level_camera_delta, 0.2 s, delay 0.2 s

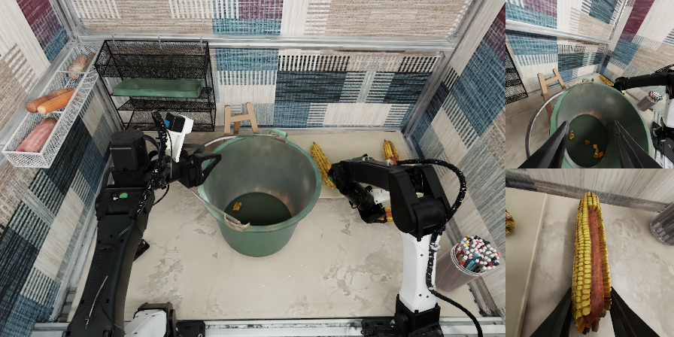R 417 857 491, 71 70 -8, 5 -16 -99, 47. L -98 532 460, 73 24 64, 68 -26 -68, 59. Camera 885, 1 79 62, 100 -1 0

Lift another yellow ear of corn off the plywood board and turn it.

R500496498500493500456 L500500500500500500500
